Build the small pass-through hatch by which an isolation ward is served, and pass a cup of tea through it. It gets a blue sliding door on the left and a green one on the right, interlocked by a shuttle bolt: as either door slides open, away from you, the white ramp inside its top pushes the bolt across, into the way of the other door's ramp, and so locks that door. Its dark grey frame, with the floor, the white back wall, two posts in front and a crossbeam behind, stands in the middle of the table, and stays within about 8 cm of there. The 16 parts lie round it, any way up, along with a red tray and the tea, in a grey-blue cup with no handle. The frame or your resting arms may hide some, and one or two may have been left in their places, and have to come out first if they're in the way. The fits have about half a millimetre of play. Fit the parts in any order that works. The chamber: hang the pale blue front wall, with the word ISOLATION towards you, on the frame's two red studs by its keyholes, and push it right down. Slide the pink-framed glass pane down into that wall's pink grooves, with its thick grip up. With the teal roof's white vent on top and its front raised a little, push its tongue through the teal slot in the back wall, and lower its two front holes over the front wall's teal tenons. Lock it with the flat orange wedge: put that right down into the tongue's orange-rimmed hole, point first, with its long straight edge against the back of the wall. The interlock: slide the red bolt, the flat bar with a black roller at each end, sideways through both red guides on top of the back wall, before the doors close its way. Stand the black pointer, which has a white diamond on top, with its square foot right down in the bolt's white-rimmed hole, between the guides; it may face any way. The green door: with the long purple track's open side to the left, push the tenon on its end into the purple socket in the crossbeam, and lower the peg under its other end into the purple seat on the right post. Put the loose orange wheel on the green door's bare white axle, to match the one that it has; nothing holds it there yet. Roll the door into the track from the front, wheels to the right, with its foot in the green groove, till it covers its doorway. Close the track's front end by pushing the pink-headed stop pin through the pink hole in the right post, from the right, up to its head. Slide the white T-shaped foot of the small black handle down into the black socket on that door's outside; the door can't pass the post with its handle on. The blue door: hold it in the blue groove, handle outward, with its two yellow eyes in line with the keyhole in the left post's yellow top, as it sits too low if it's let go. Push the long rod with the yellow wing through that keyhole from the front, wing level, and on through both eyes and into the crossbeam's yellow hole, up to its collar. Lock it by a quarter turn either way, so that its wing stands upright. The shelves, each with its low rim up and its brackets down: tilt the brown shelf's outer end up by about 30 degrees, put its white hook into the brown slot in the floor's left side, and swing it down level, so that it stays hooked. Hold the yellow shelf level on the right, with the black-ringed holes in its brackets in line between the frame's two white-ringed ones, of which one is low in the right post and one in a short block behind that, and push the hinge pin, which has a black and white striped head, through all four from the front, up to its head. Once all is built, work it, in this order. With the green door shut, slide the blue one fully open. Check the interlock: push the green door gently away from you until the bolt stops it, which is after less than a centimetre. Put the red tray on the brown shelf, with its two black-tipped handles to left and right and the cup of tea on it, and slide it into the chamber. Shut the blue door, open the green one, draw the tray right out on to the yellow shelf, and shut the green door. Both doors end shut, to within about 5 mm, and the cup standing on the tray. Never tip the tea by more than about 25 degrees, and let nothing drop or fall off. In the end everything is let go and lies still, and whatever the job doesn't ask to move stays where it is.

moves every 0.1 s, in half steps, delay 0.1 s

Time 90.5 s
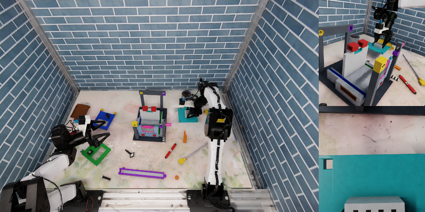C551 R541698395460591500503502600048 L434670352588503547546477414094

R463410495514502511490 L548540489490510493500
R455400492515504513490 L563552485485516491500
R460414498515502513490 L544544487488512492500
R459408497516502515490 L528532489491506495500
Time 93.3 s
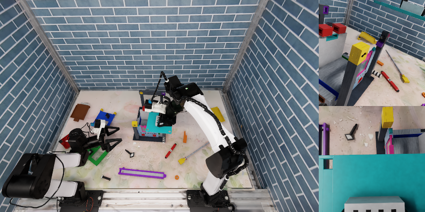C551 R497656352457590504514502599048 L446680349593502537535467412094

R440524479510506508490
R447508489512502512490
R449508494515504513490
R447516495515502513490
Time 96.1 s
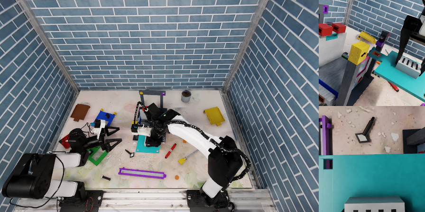C551 R483683340465594501512504599048 L446680349593502536535467412094

R467484528508494518490
R470484525509496516490
R475488518508496514490
R483490512507498510490
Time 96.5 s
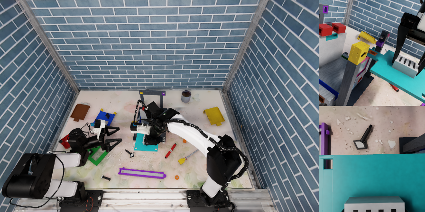C551 R480682342459591502510502599048 L446680349593502536535467412094

R491494509504498505490
R497498503
hold
hold
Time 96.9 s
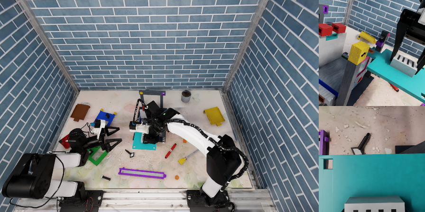C551 R479681343457590503509500600048 L446680349593502536535467412094

hold
R502502499500502500490
R502504499
hold
R504504498
R506504508
R506504519
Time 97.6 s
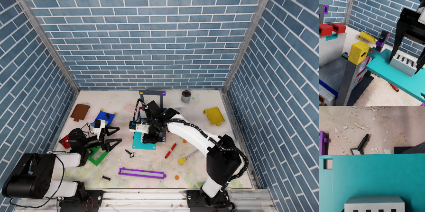C551 R478681343456590504509500600048 L446680349593502536535467412094

R506502528
R503498531
R501492530
R502490528
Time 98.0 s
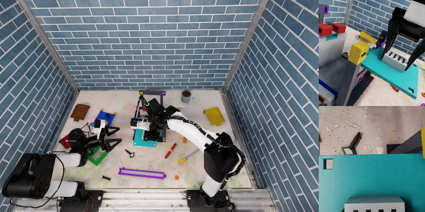C551 R479681349457590505512500599048 L446680349593502536535467412094

R503494531496496500490
R504498533494496501490
R504502538489496500490
R504502533485494500490
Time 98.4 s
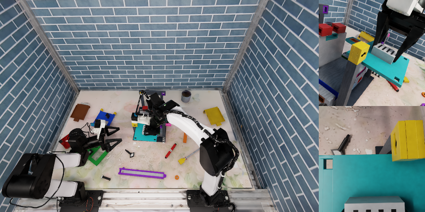C551 R480681356456590505512500599048 L446680349593502536535467412094

R501500526485494500490
R502500514485494500490
R503502503485494500490
R503502501485494500490
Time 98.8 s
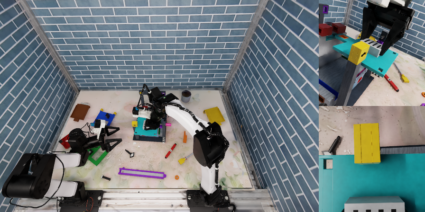C551 R480681363456590500511505599048 L446680349593502536535467412094

R503502503487496499490
R503502503487496499490
R503502501487496499490
R502502499489496500490
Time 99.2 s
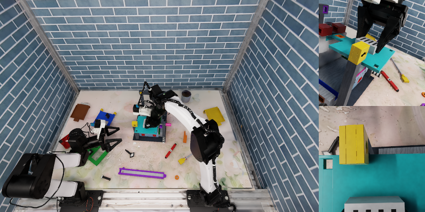C551 R480681365456590496511509599048 L446680349593502536535467412094

R502502499491498500490
R504502494493498499490
R502500490494496501490
R501502488494496501490
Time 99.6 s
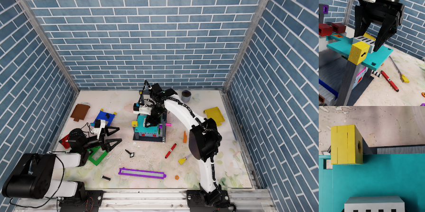C551 R480681366456590496511510599048 L446680349593502536535467412094

R501502488494498501490
R500502491
R500502496
hold
